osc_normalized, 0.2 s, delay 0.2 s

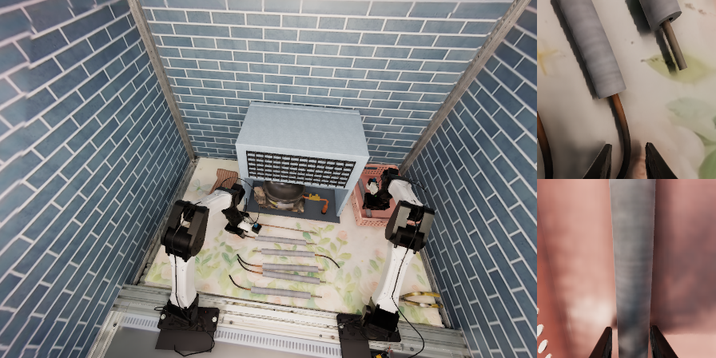R 485 -428 20, 16 11 -98, -2 -99 -11, 32. L 322 152 26, -17 -30 -94, -90 42 3, 28. Camera -92 29 906, 64 3 -77, 4 -100 0

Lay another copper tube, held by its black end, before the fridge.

[-0.053, 0.012, 0.152, 0.000, 0.000, 0.000, 0.29, -0.004, 0.005, -0.028, 0.000, 0.000, 0.000, 0.38]
